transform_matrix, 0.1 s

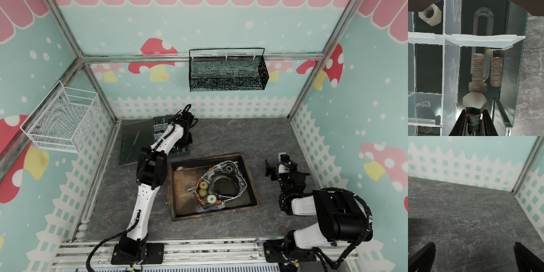R 366 -318 112, 98 0 -21, 3 -99 15, 92. L 520 159 40, 27 9 -96, 20 -98 -4, 14. Camera -86 55 886, 62 -2 -79, -1 -100 1
right matrix: 0.208 0.033 0.978 0.366 0.154 -0.988 0.000 -0.318 0.966 0.151 -0.210 0.112; gripper: 0.092
left matrix: 0.942 0.198 0.270 0.520 0.179 -0.980 0.092 0.159 0.282 -0.038 -0.959 0.040; gripper: 0.014

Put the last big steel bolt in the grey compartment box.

right matrix: 0.207 0.034 0.978 0.366 0.155 -0.988 0.001 -0.318 0.966 0.151 -0.210 0.112
left matrix: 0.941 0.182 0.286 0.526 0.172 -0.983 0.062 0.155 0.292 -0.010 -0.956 0.042; gripper: 0.000
